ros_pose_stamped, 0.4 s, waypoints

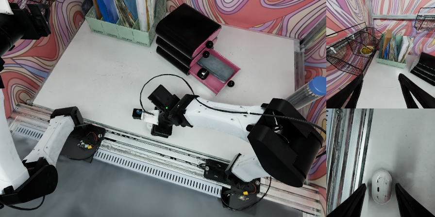R 99 18 27, -7 41 -91, 99 16 -1, 59. L 198 362 387, 93 23 -27, 24 -97 0, 72. Camera -96 -66 696, 38 10 -92, 28 -96 0
right_pose: {position: {x: 0.0989, y: 0.0179, z: 0.0274}, orientation: {x: -0.633, y: -0.744, z: -0.136, w: 0.165}}
right_gripper: {position: 0.0592}
left_pose: {position: {x: 0.1982, y: 0.3621, z: 0.3868}, orientation: {x: -0.792, y: -0.098, z: -0.598, w: 0.072}}
left_gripper: {position: 0.0718}

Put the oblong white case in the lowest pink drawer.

right_pose: {position: {x: 0.1011, y: 0.0218, z: 0.0108}, orientation: {x: -0.636, y: -0.741, z: -0.140, w: 0.166}}
right_gripper: {position: 0.0307}
left_pose: {position: {x: 0.1975, y: 0.3627, z: 0.3865}, orientation: {x: -0.791, y: -0.095, z: -0.600, w: 0.075}}
left_gripper: {position: 0.0717}
